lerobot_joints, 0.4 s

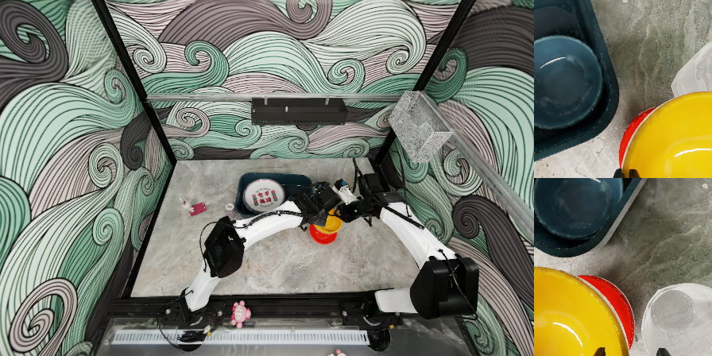R joints 5 81 63 -48 -16 -20, 319 -229 151, 38 31 -87, 48 -87 -10, 31. L joints -59 123 112 -49 -18 -34, 310 -128 154, 50 -26 -83, -38 -92 6, 6. Camera -125 53 884, 65 0 -76, 0 -100 0
{"right_j1.pos": 4.7, "right_j2.pos": 80.6, "right_j3.pos": 62.7, "right_j4.pos": -47.5, "right_j5.pos": -16.1, "right_j6.pos": -19.6, "right_grip.pos": 33, "left_j1.pos": -59.1, "left_j2.pos": 122.6, "left_j3.pos": 111.6, "left_j4.pos": -49.4, "left_j5.pos": -18.1, "left_j6.pos": -33.6, "left_grip.pos": 6}

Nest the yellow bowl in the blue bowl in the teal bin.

{"right_j1.pos": 4.7, "right_j2.pos": 80.6, "right_j3.pos": 62.7, "right_j4.pos": -47.5, "right_j5.pos": -16.3, "right_j6.pos": -19.4, "right_grip.pos": 0, "left_j1.pos": -59.1, "left_j2.pos": 122.5, "left_j3.pos": 111.5, "left_j4.pos": -49.2, "left_j5.pos": -18.0, "left_j6.pos": -33.5, "left_grip.pos": 0}
